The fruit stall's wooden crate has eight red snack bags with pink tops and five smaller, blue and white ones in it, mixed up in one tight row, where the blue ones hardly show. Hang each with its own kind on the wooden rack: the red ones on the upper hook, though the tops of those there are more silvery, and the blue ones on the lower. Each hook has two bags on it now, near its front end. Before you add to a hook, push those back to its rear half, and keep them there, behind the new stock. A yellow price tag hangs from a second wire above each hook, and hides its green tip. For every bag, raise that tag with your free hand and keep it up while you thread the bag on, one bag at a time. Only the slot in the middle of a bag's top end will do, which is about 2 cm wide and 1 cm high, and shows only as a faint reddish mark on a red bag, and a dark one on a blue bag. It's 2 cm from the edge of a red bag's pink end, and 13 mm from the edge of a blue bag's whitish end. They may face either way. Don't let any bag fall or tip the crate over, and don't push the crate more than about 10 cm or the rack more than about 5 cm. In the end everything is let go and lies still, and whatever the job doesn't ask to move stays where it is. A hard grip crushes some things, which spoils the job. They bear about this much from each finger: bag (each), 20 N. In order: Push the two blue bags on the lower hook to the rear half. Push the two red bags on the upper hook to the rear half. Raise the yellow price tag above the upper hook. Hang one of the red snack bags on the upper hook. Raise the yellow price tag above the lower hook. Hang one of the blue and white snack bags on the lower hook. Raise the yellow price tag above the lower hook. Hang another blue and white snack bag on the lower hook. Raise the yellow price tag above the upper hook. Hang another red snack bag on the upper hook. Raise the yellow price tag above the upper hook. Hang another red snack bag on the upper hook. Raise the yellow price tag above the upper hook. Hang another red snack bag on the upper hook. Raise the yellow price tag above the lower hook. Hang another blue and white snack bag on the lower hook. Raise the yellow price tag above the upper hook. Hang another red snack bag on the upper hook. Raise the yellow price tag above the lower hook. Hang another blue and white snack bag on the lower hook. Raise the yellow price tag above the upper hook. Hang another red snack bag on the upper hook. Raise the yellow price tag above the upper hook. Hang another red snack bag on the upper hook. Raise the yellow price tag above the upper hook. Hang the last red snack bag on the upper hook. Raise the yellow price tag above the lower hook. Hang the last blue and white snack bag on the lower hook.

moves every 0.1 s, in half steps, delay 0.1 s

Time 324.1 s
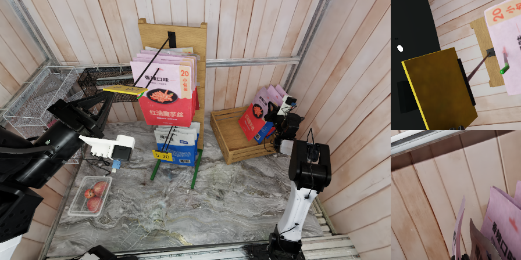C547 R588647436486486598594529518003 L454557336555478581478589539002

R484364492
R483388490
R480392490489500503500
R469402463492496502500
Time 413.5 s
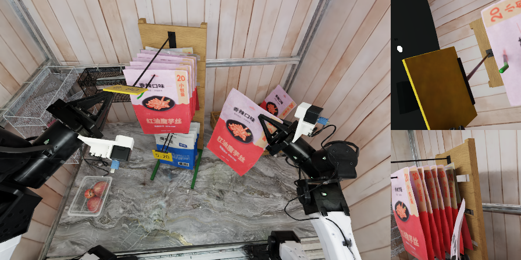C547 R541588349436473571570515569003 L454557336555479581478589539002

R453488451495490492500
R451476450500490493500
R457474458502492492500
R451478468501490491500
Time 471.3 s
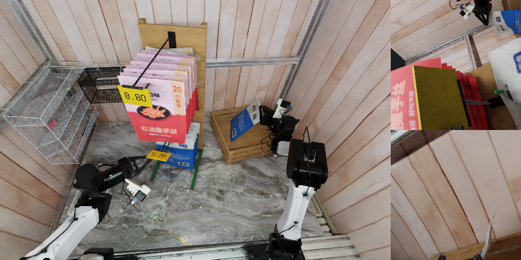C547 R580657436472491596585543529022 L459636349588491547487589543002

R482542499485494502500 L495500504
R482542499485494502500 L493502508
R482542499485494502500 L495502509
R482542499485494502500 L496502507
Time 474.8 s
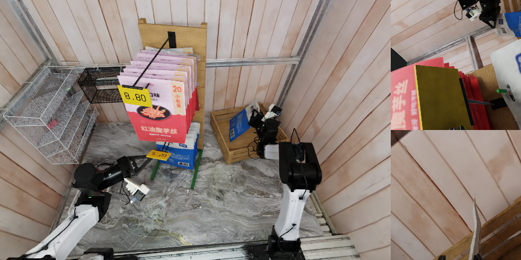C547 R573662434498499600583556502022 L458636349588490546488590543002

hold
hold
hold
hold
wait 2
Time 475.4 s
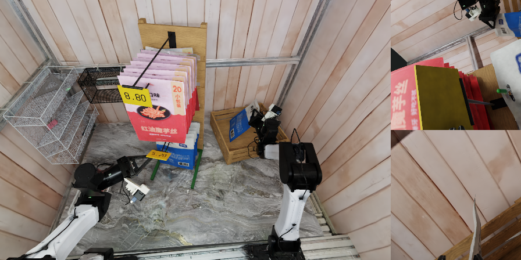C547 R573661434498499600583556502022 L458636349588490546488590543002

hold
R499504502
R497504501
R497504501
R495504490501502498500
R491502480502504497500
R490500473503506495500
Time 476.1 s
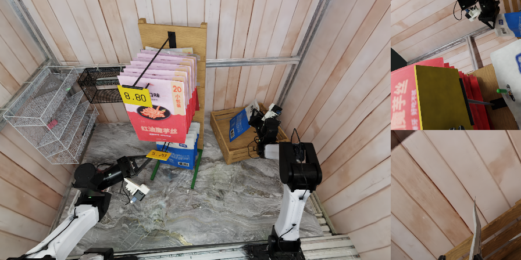C547 R574661434499498600583556502022 L458636349588490546488590543002

R490502471504506493500
R486504473504506493500
R487506476505506491500
R489506475503506490500
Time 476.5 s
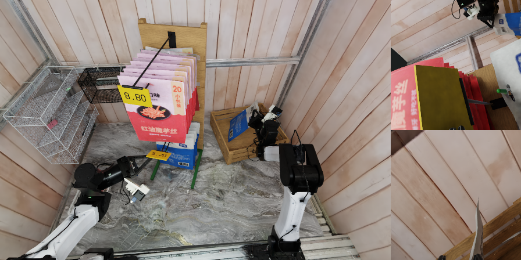C547 R573660431501497600583556501022 L458636349588490546488590543002

R489504475503506490500
R490504478502506492500
R491504483504504493500
R496506488501502494500
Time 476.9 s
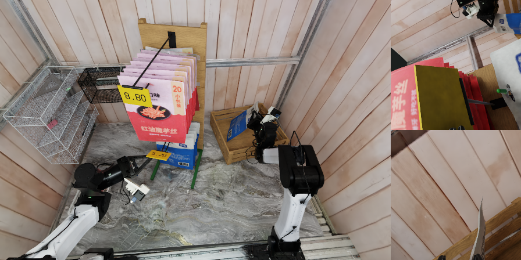C547 R572660428503496600584554500022 L458636349588490546488590542002

R497510489501502494500
R496512491
R496512491
R497510493
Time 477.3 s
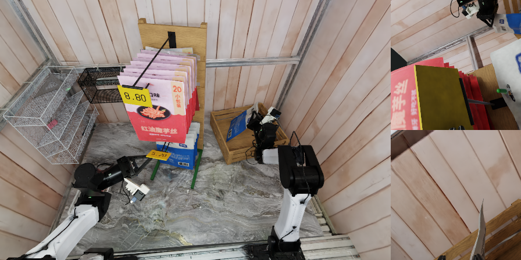C547 R572659427504495600585553500022 L458636349588490546488590542002

R495506497
R497504498
R498506499
R500506500
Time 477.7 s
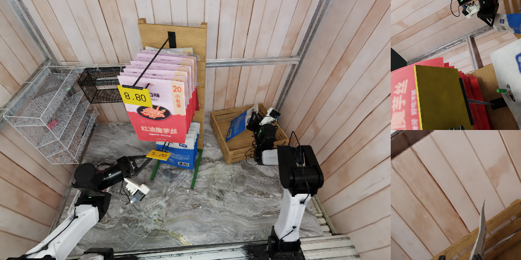C547 R571660427504494600586552500022 L458636349588490546488590542002

R500504500
R500504500
R500504500
R500504500
R500504500
R500504500
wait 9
R488498504498506496500
R474492508497512489500
R464486513498516485500
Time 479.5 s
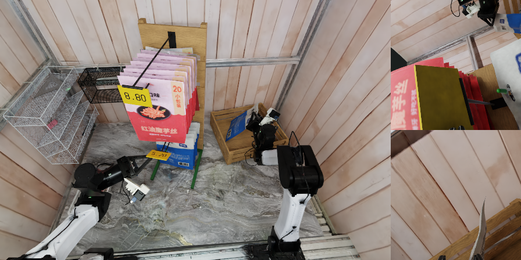C547 R570660427505495600586551498022 L458636349588490546488590542002

R463478515500520481500
R473472519501522479500
R477476519499524478500
R480484518497524475500
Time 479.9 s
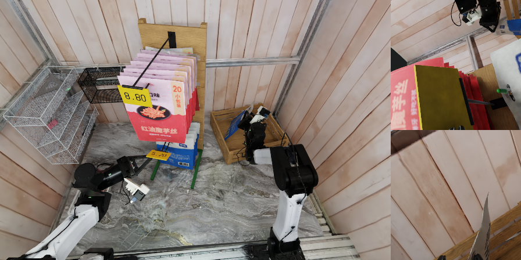C547 R562658428510495599589544493022 L458636349588490546488590542002

R475492518495522474500
R474502517493520473500
R474512517490520473500
R477520512490516478500
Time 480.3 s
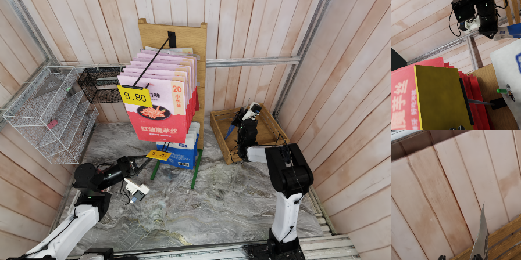C547 R556654429517493598593534487022 L458636349588490546488590542002

R483522506491514480500
R492520505492510486500
R495518504495508490500
R495520501495506490500
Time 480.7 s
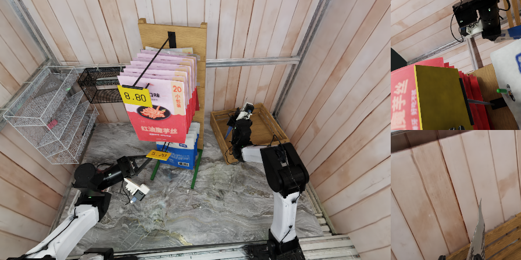C547 R552654429521493598595526482022 L458636349588490546488590542002

R491520499495504492500
R488522497495504492500
R486522496495502492500
R488524493495502492500
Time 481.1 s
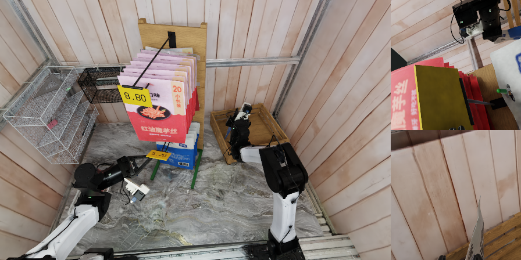C547 R550654428522494597595524480022 L458636349588490546488590542002

R491522495497502493500
R497516498499504495500
R501512503
R502512504
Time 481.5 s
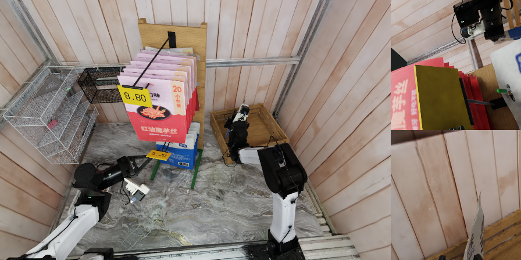C547 R549656427522494597596521480022 L458636349588490546488590542002

R502514504
R501514503
R500514504
R500510504
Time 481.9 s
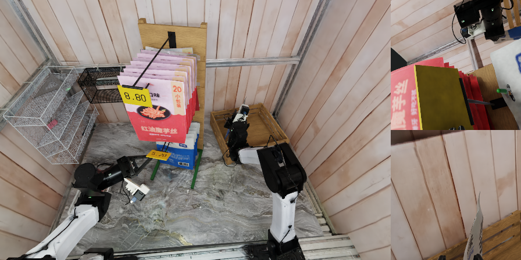C547 R549656427523494597596521479022 L458636349588490546488590543002

R499504502
hold
R499496502
R499494502
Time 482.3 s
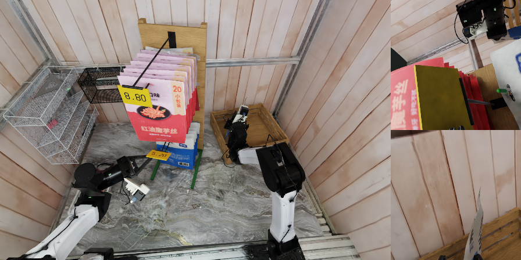C547 R549658427523495597596520478022 L458636349588490546488590542002

R499496502
R499496502
R499496502
R499496502
R499496502
R499496502
R499496502
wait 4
R500500500499498502489 L500500500500490500500
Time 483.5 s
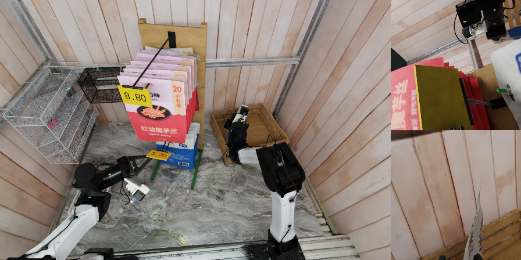C547 R549657427523494597596520478022 L458636349588490546488590543002

R500500500500498500489 L498500499500480500500
R500500500499500502490 L499500497500472500500
L500508496499470502500
L497520501495468501500
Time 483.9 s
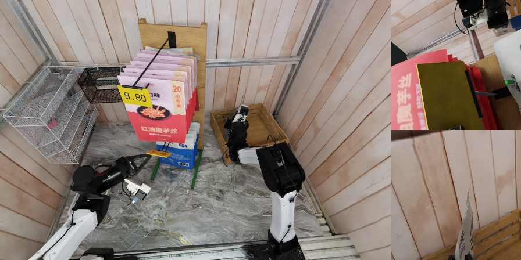C547 R549657427523494597596520478007 L458633348584488553484588544002

R501504498 L494526506492466502500
R501504498 L493528508492464502500
R501504498 L491524507492464502500
R501504498 L491524507492472502500
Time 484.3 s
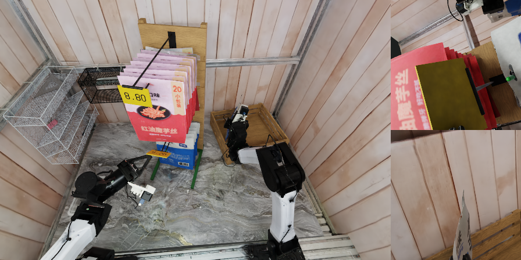C547 R549657427523494597595521479005 L458633348575488565478588541002

L490524508493480503500
R501504498 L493524508493488503500
R501504498 L498524503495494504500
L501518498
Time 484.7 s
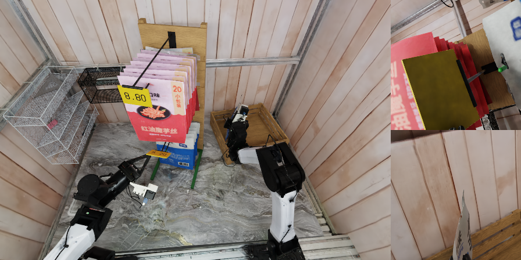C547 R549657427523494597595521479005 L456634349568490573474589537002

L505516496
L506512494
L504506493
L502500497
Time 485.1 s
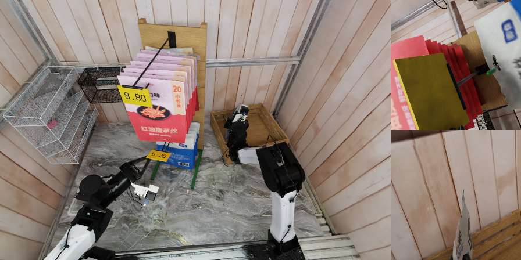C547 R549657427523494597595521479005 L457636349567492574472589535002

L501496498
hold
hold
hold
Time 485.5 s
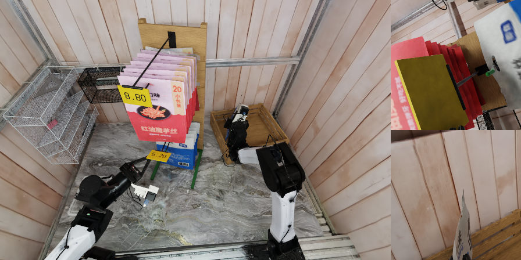C547 R549657427523494597595521479005 L457637349567492573472589535002

hold
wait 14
R500496500
R500490500
R500484500
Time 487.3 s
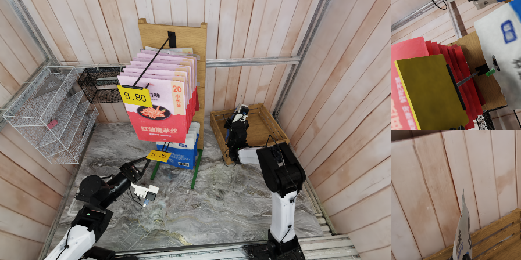C547 R549657427523495597595521478005 L457637349567492573472589535002

R500480500
R499480502
R499480502
R499478502
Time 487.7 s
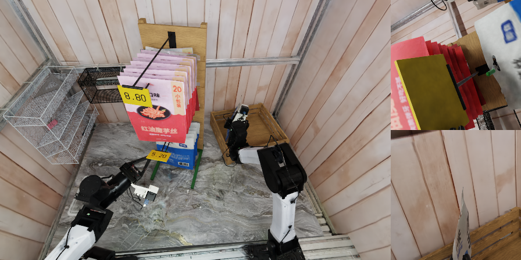C547 R549657427523496597596520478005 L457636349567492573472589536002

R499478502
R499478502
R499478502
R499480502
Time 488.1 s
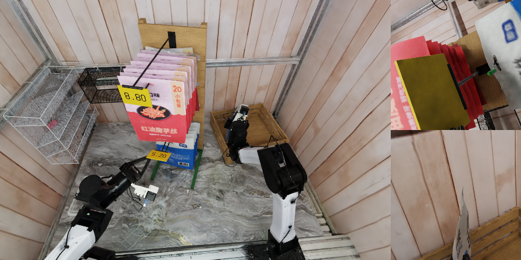C547 R549657427523497597596520478005 L457636349567492573472589536002

R499480502
R499480502
R499480502
R501480503506500501500
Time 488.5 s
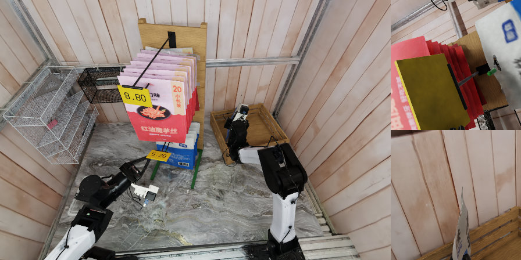C547 R549657427523497597596519478005 L457636349567492573472589536002

R501482503506500501500
R502482501506500501500
R502482501506500501500
R502484501
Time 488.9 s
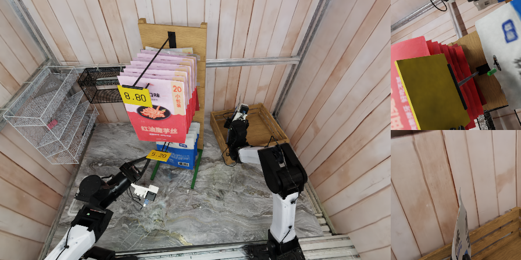C547 R549657427523497597596519478005 L457636349567492573472589536002

R502484501
R500486500
R501490498
R501494498
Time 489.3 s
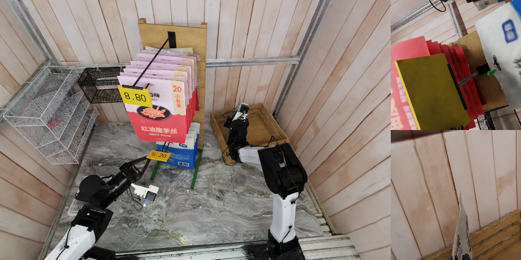C547 R549655427523496597596520478005 L457636349567492573472589536002

hold
hold
R500506500
R500506500
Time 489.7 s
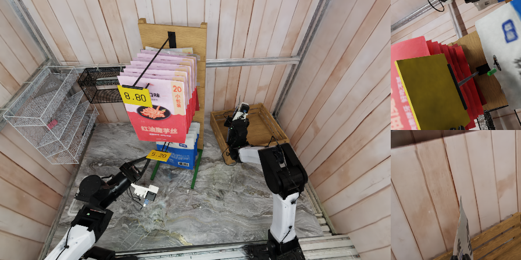C547 R549654427523494597595521479005 L457636349567492573472589536002

R500506500
R500506500
R500506500498500499510
R502506501498500499510
R500510500498500496506
R500516500497500493500
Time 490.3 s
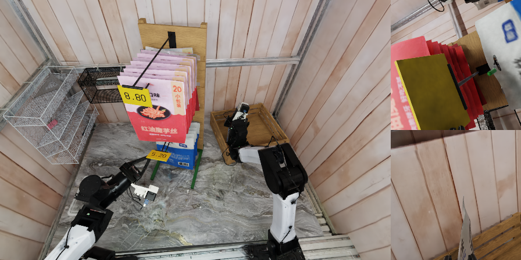C547 R549654427523494597595521479014 L457636349567492573472589536002

R500520500496500491500
R500526500497500489500
R500528500496500491500
R500532500494500494500
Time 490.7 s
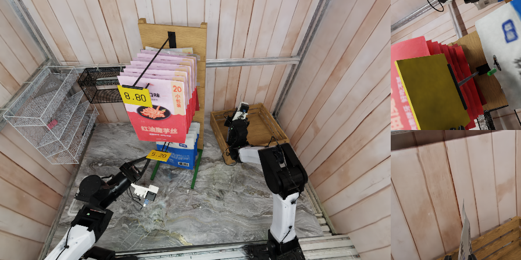C547 R549652427523492597596518479014 L457636349567492573472589536002

R500538500491500495500
R499542502490500497500
R499542502490500497500
R499540502490500497500
R499540502490500497500
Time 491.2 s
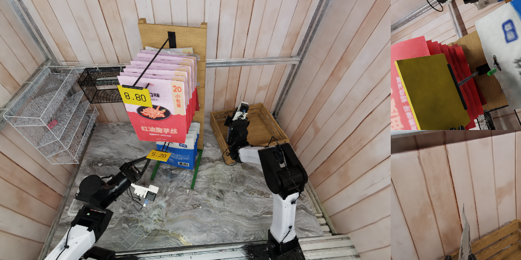C547 R549652427523492597596517479014 L457636349567492573472589536002

R499534502492500498500
R499526502
R499512502
hold
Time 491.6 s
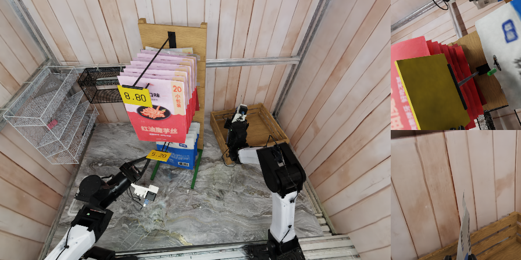C547 R549657427523495597596515478014 L457636349567492573472589536002

hold
hold
R500500500500500500492
R500498500500500500492
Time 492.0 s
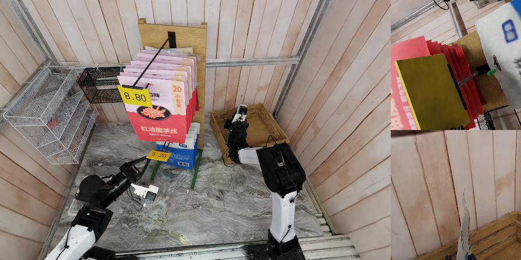C547 R549657427523495597596515478011 L457636349567492573472589536002

hold
hold
hold
hold
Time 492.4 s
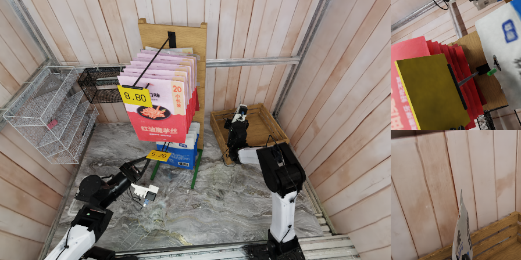C547 R549657427523494597596515478004 L457636349567492573472589536002

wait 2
R502480501
R502458501500498500500
R505418503500490500500
R510378503500482500500
R516340505504474500500
R514356504511478504500
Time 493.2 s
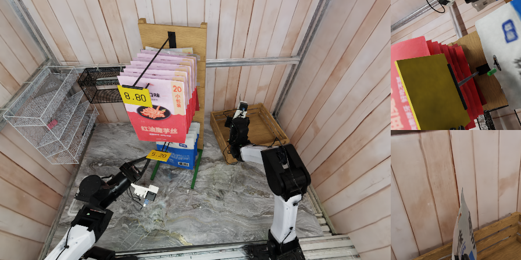C547 R550652428519500598597512481003 L457636349567492573472589536002

R506350501513474505500
R499362495509470505500
R496354491507464504500
R489366456510460506500
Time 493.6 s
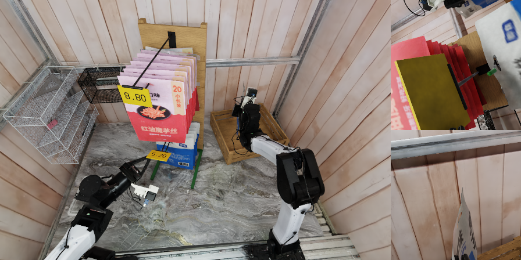C547 R553636430509500600599512491003 L457636349567492573472589536002

R485388424514460508500
R475422413512462507500
R469454407510462506500
R468470409510462506500
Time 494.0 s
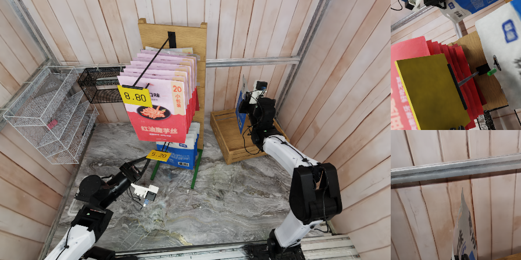C547 R553624421493499600599513507003 L457636349567492573472589536002

R472474402510462506500
R479458422515470507500
R478446419517470506500
R475448413517470506500
